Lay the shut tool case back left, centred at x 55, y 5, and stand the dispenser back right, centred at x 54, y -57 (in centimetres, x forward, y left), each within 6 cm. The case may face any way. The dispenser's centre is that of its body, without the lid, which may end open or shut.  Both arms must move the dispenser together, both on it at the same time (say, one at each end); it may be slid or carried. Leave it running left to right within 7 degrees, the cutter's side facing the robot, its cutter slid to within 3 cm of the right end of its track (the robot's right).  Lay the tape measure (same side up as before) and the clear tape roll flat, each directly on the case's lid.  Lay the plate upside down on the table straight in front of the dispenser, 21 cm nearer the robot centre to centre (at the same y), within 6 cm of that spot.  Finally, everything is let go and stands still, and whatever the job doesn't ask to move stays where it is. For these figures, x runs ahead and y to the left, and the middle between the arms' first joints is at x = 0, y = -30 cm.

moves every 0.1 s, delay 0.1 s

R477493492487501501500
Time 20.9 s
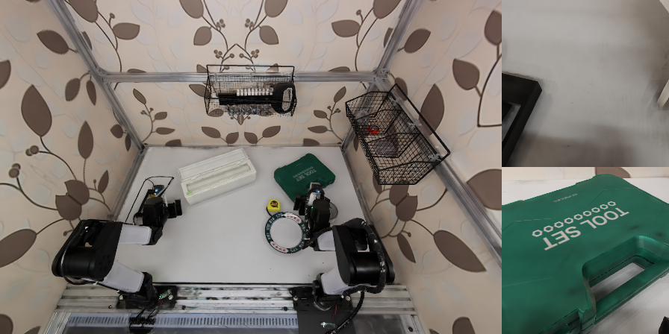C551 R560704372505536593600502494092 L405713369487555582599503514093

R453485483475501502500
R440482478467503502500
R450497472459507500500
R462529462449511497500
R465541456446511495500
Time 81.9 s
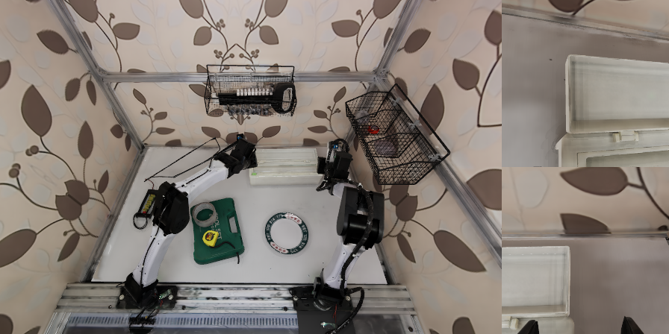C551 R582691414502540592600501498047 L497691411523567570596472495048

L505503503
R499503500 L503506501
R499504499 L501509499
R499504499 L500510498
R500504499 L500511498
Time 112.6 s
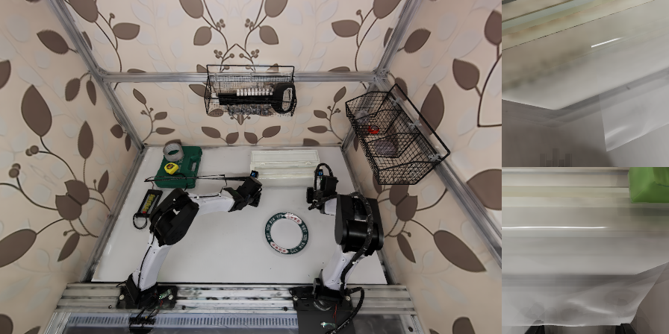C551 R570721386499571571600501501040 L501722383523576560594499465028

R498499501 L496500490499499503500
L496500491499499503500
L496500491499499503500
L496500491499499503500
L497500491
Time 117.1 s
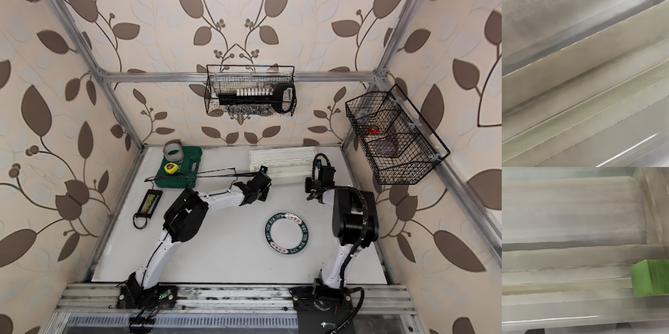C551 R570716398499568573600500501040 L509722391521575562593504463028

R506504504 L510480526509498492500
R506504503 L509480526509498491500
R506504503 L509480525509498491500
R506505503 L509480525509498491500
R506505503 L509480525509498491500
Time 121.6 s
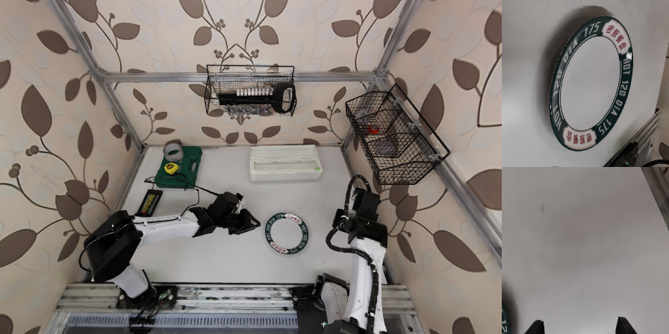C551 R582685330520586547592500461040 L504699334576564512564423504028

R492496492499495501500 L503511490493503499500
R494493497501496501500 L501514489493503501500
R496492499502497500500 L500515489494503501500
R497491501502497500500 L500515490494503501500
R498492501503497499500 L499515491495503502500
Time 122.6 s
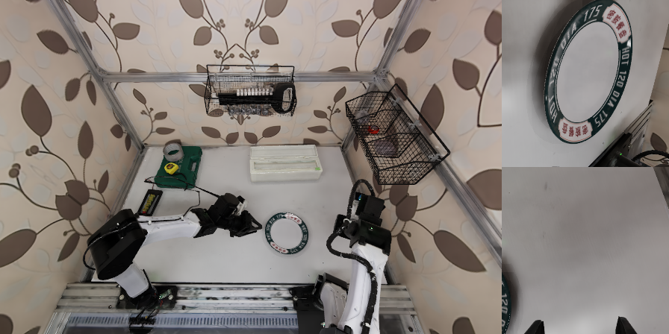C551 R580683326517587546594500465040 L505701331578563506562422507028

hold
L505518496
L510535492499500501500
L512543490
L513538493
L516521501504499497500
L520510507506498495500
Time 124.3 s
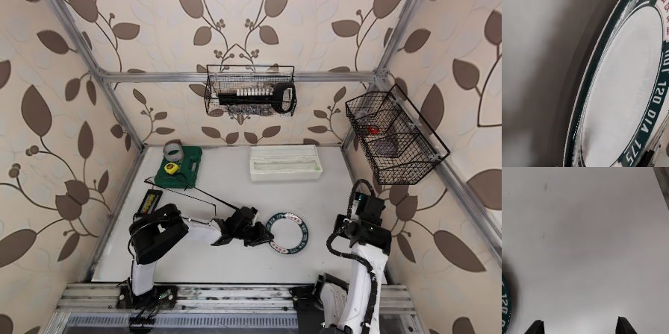C551 R580683326517587546594500465040 L518720328578562504562422507028

L498497505501498502484
L496497505501498502484
L499495505502498501480
L502492505502499500487
L502493504
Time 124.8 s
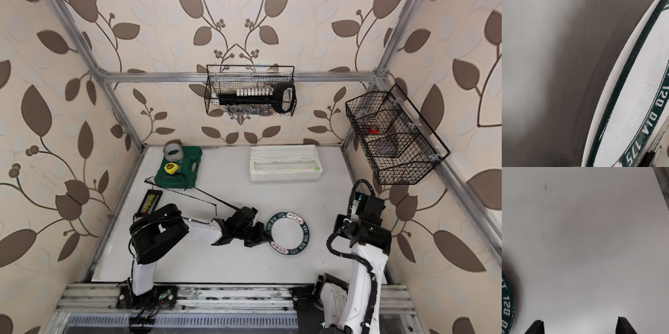C551 R580683326517587546594500465040 L519719329579561504561421507004

L497501503501498503500
L496502502501498504500
L496502502501498504500
L496502503501498504498
L496502503501498504498
L496502503501498504498
L496502503501498503498
L497501503501498503498
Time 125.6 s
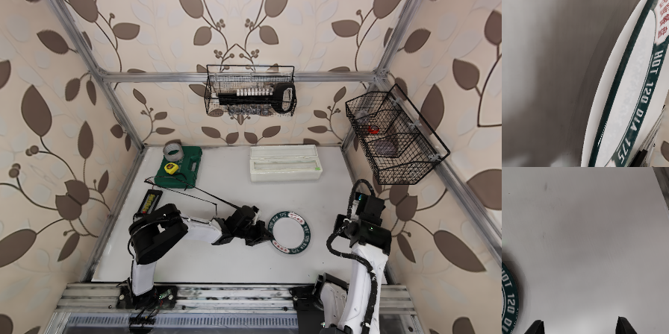C551 R580683326517587546594500465040 L519718329580560504560420507003

L497502503501498502498
L498502503
L498503502
L498503502
L498503502
L498503502
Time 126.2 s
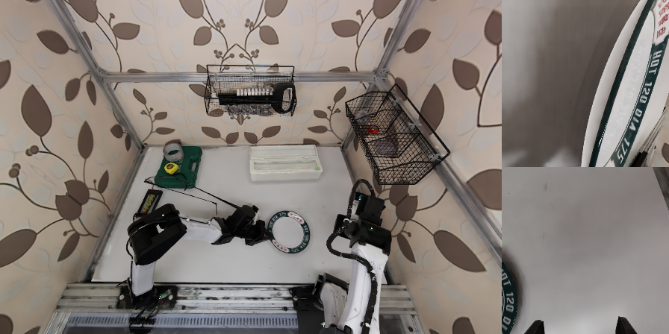C551 R580683326517587546594500465040 L519717329579561505561421506003

L498503501
L498485503504500489498
L497468506508501476498
L499454509524508474498
L506438516540515474499
L516425519556521477499
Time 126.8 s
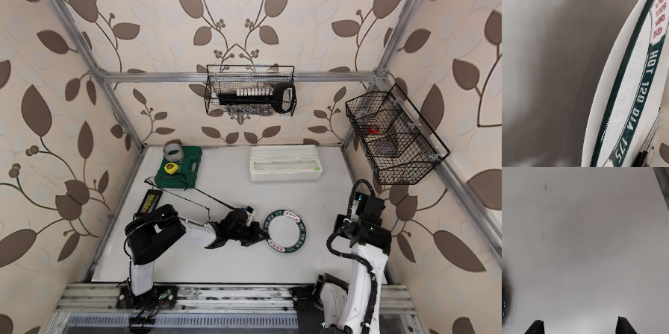C551 R580683326517587546594500465040 L514718331582556511556417500003

L521415519567525479499
L521411516573526481499
L520411514575526483499
L519419513575524485499
L518425513574522487499
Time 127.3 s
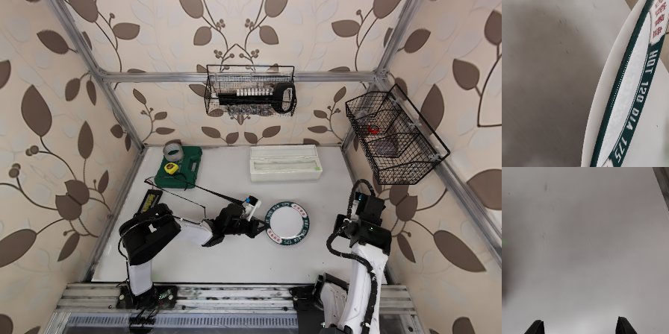C551 R580683326517587546594500465040 L515707338588543521546438437003

L518427513574519488499
L517429513575518490499
L517433513576517493499
L516439512576515495499
L515449511575514498499
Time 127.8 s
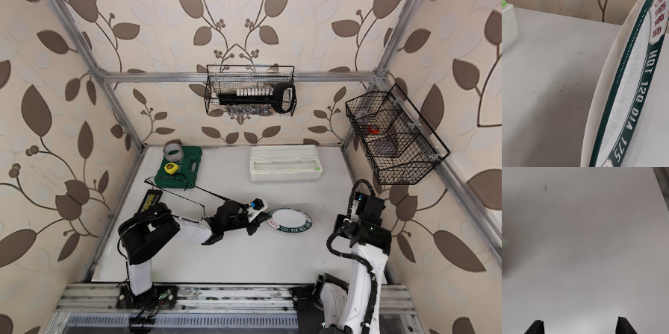C551 R580683326517587546594500465040 L517698344591530530530505405003

L513457510574512500499
L512464510574511502499
L512466510574510502499
L511473511573508505499
L509478511573507507499
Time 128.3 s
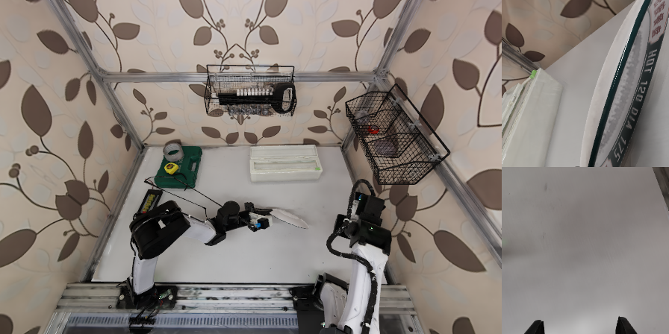C551 R580683326517587546594500465040 L519698349591519537511575435003

L507484512566504508499
L507489513559503508499
L506494509539502503499
L506501505521502498499
L503505498510504496499
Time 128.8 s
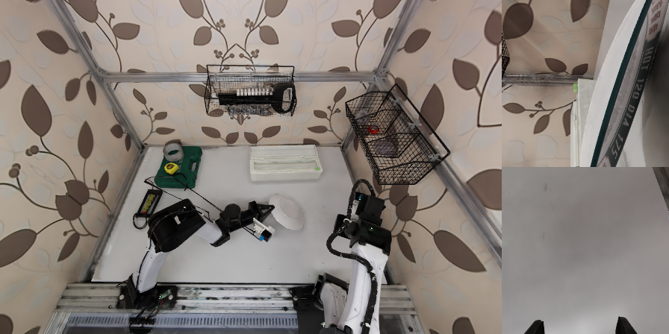C551 R580683326517587546594500465041 L521700354590508543495600492003

L502508494505505497499
L501506492503506498499
L501505492502506498499
L502505492501506498499
L502504492501506499499
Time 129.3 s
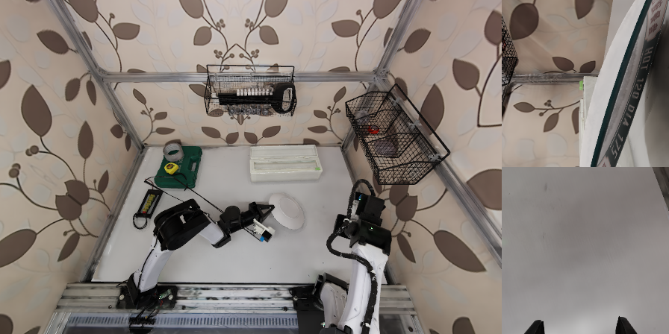C551 R580683326517587546594500465041 L521701354590504544497600497003

L502504492501506499499
L502504492501506499499
L502504492501506499499
L501503493500505499499
L502503494500505500499
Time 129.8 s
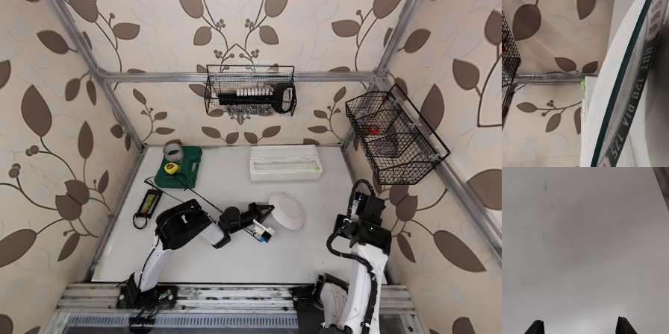C551 R580683326517587546594500465041 L521702354590502543498600499003

L502502494499504500499
L502502494499504501499
L502502494499503501499
L502502495
L501502497
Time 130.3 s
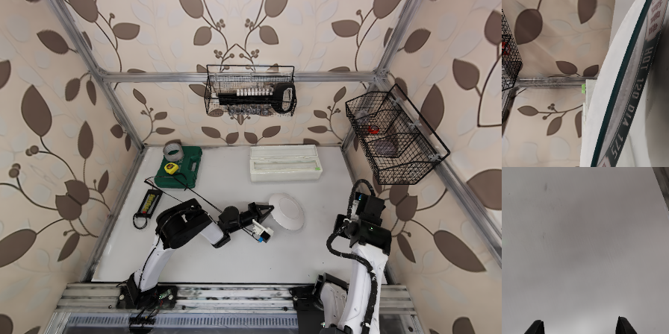C551 R580683326517587546594500465041 L521702354591502541498600499003

L500502498
L500502499
L500502499
L500502499
L500502499
L504497499497500508524
L509492499494500515524
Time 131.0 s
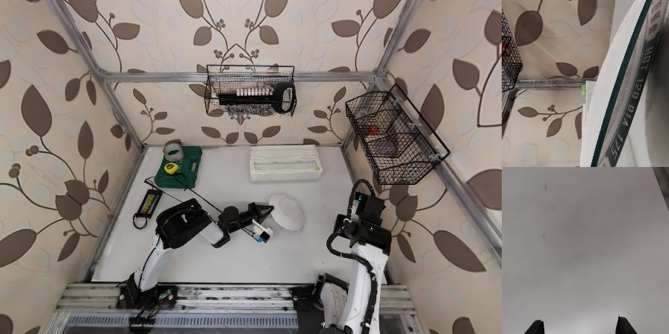C551 R580683326517587546594500465041 L521703354591504540497600498006

L511494502491500523537
L515481506493499524522
L517488511494499525519
L514504512493498527509
L508515510493497527508
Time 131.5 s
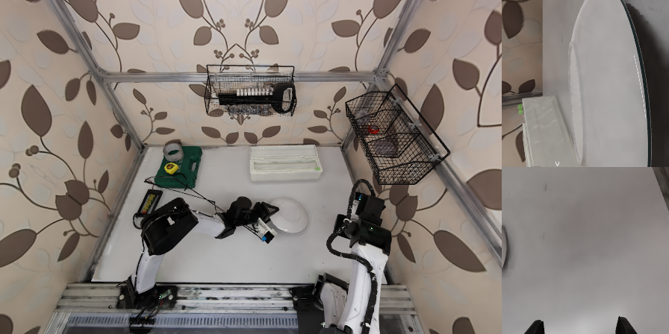C551 R580683326517587546594500465041 L524710352585543532462590481052

L505516509494496526500
L501508512497496520500
L498501514499496516500
L488497511501496511500
L479500507502496509500
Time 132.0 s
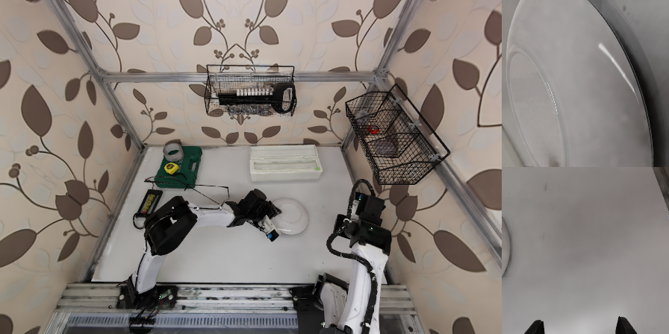C551 R580683326517587546594500465041 L525717352568569524437572471057

L474499503502496506500
L470497499502496506500
L469486499502496506500
L470476500502496505500
L473451503504496503506
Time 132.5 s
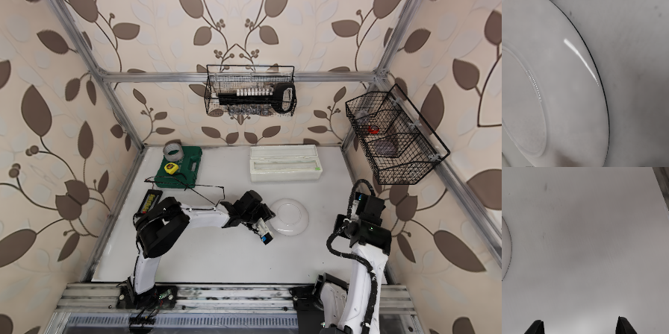C551 R580683326517587546594500465041 L516718348563575521431566469057

L478427506506496500506
L485418507508497497511
L488420506509497496508
L494442509508497496500
L498462511507497497500
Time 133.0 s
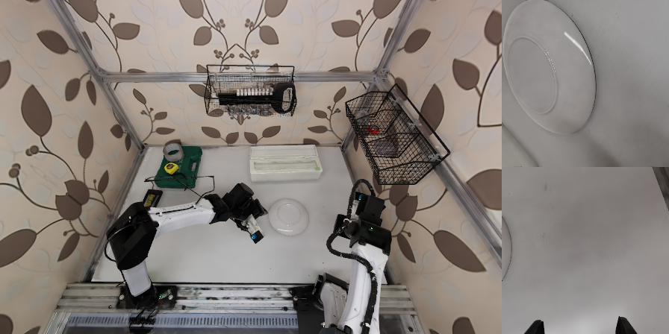C551 R580683326517587546594500465041 L507701343558579519428561467070

L503473515508497497500
L506473517509497495500
L509470519510497493500
L510469520511497493500
L510471519510497493500
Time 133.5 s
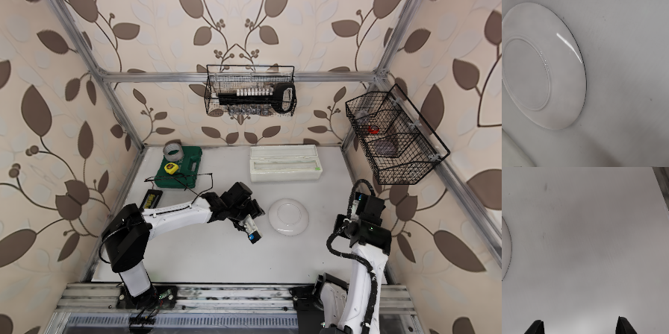C551 R580683326517587546594500465041 L505700342555581518426558466070

L508475515508498494500
L505483509505499495500
L502491504503500497500
L501498501
L500502499
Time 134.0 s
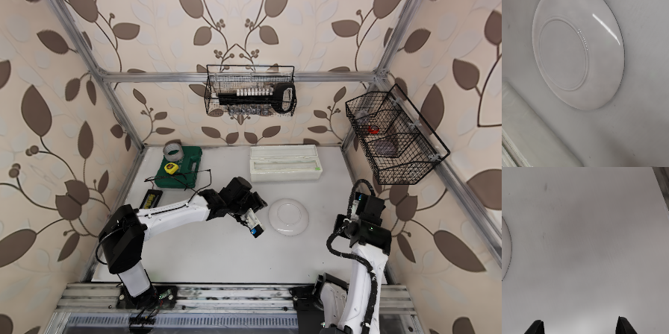C551 R580683326517587546594500465041 L507693347560576526431565470070

L499504498
L499504498
L499504498
L499504498
L498504498
L499504498
L499504498
L499503499
L499502499
hold
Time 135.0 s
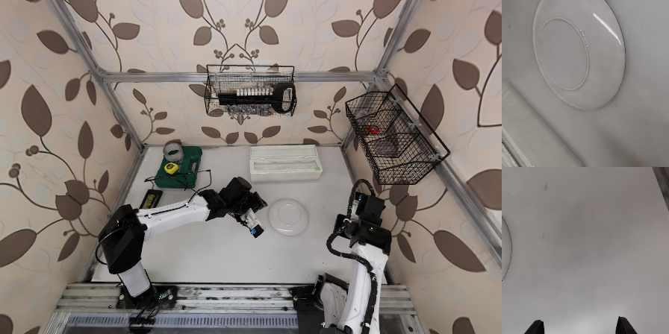C551 R580683326517587546594500465041 L507693347560576526430565470070

L499502499
hold
hold
hold
hold
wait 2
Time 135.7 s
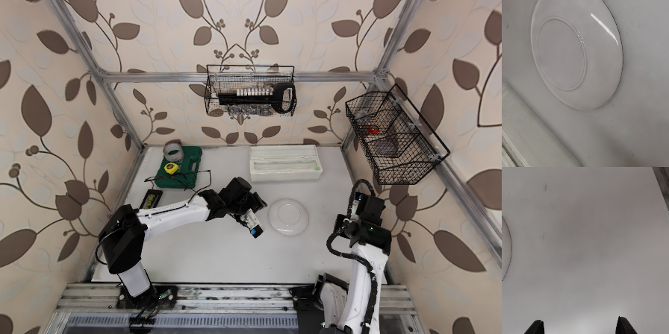C551 R580683326517587546594500465041 L507693347560576526430565470070

hold
hold
hold
hold
hold
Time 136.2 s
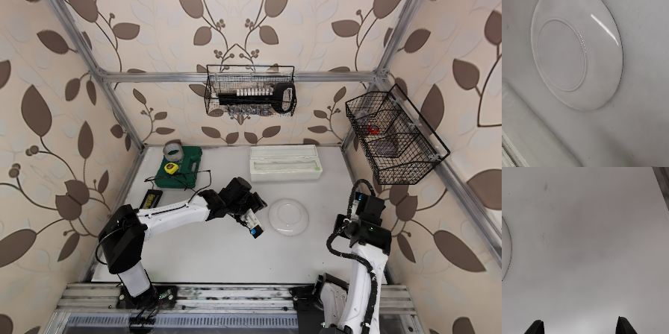C551 R580683326517587546594500465041 L507693346560576525430565470070

hold
hold
hold
hold
hold
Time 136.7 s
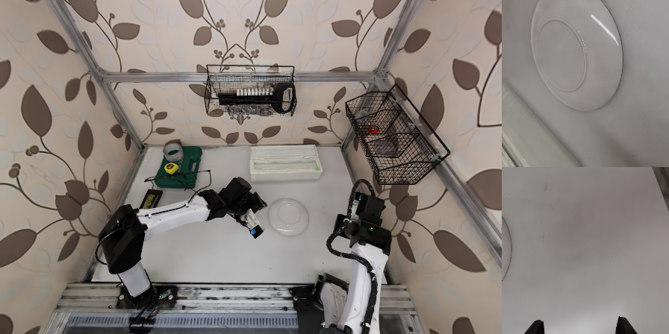C551 R580683326517587546594500465041 L507693346560576525430565470070

done
